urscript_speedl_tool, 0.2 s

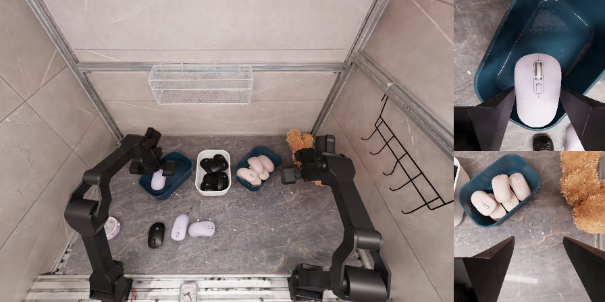R 281 608 393, -5 88 47, 99 0 11, 65. L -304 705 455, 0 99 11, 100 0 -5, 53. Camera 803, 0 76 65, 100 0 0

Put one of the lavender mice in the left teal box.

speedl(in_tool([0.000, 0.000, 0.000, 0.00, 0.00, 0.00]), a=5) # right
rq_move(58) # right
speedl(in_tool([0.135, 0.076, 0.086, 0.06, 0.03, -0.71]), a=5) # left
rq_move(131) # left
